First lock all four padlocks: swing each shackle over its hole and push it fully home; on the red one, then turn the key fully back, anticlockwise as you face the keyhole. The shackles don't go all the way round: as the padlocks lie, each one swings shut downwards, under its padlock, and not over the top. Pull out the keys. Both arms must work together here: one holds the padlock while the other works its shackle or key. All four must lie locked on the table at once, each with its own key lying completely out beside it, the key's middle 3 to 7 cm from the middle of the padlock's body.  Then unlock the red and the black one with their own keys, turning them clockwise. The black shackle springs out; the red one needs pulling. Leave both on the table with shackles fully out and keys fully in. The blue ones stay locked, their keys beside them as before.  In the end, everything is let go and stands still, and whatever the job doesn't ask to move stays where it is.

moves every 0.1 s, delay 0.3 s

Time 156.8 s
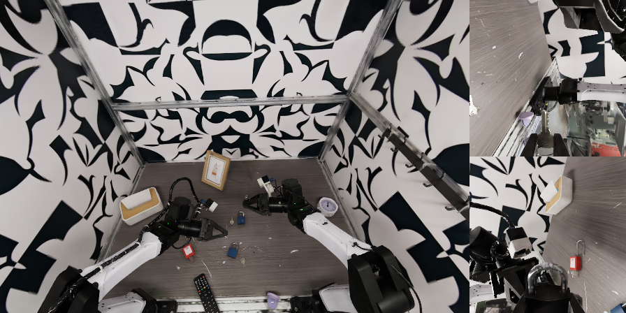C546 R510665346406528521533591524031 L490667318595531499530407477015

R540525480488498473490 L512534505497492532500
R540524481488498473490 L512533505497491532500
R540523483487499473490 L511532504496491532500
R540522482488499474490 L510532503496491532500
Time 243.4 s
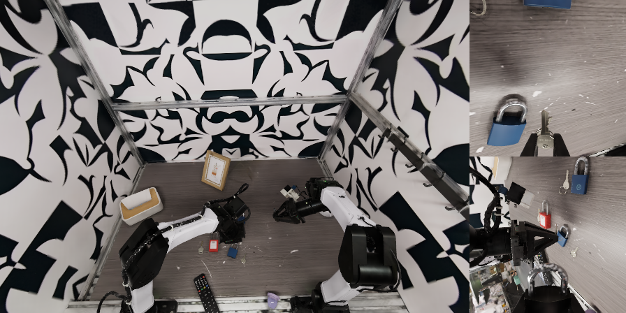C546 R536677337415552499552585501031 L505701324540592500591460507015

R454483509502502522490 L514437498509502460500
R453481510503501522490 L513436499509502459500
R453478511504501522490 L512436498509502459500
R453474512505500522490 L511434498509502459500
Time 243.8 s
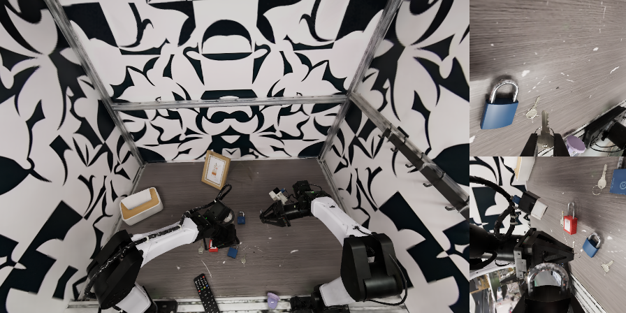C546 R524677336409540500540591497031 L501695320561580502579439508015

R454472512506500522490 L510432497510503459500
R453471509507499523490 L509430497511503459500
R456474506507499521490 L507429496512503459500
R459478503507500519490 L505427494512503459500
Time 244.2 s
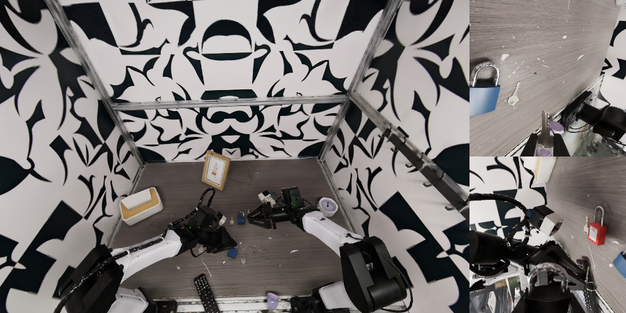C546 R511676336404527502527596493031 L498689316580560504560420510015

R469479499507501517490 L503426495513503460500
R479478499509503514490 L502425496514504461500
R490479500509504512490 L503429499514504467500
R494483501509504509490 L502434504515504472500
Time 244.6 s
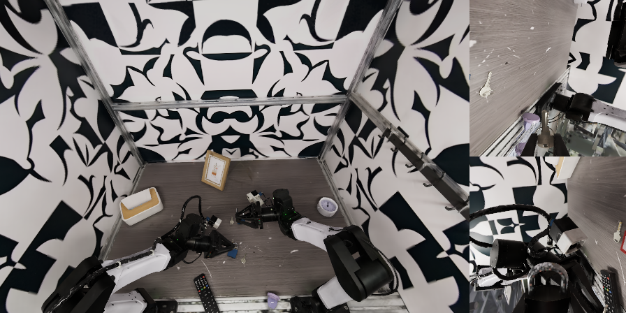C546 R499674335401513499513599492031 L495683313593537507536407512015

R496489500507503506490 L502442507514504478500
R496494498506502504490 L500451508513503482500
R497495497506502503490 L499456506512504484500
R498495498506502503490 L500460503512504487500
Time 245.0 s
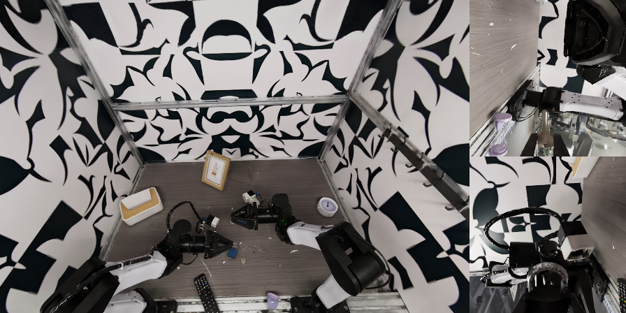C546 R495670334400505500505600494031 L493674313599515508514401510015

R498494498507502504490 L500463504511503489500
R498492498507502504490 L501465505511503490500
R498492497507502504490 L501467507511503491500
R498491498507502504490 L501468506511503492500
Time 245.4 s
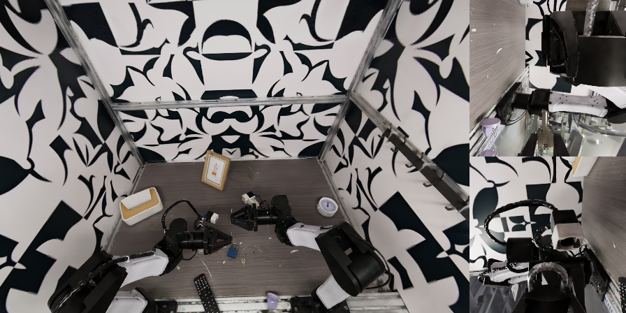C546 R495671333400505500505600493031 L493671315599507509507401509015

R498490499508502504490 L502465505512503491500
R498489499508502504490 L503463504513503491500
R499489500508502504490 L503463504513502491500
R499489500508502504490 L503464504513502492500
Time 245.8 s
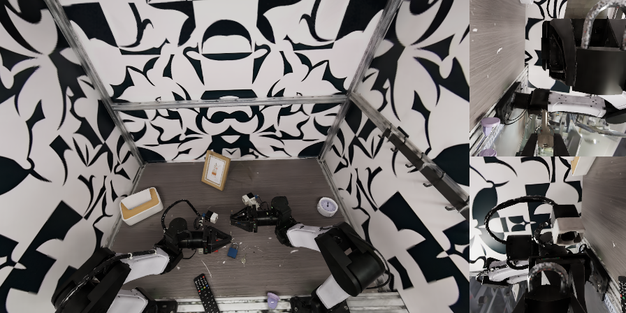C546 R495672332400505500505600492031 L492672316599507508506401511015

R499489500508501504490 L503464504513502492500
R499490500507501503490 L502467503512502492500
R500491500506500503490 L500476500509501494500
R500495500504500502490 L500487499505501496500
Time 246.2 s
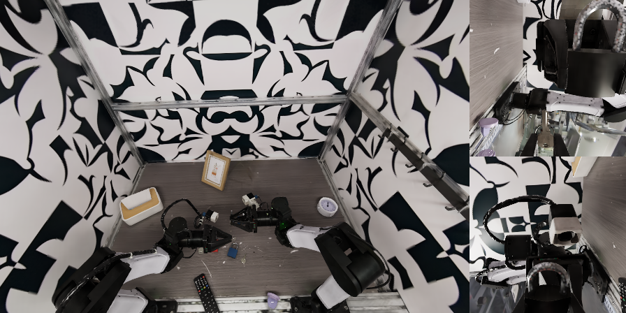C546 R495671332400504501504600494031 L493670317600505507505400509015

R500498500 L500494499
hold
R500502500
R500503500
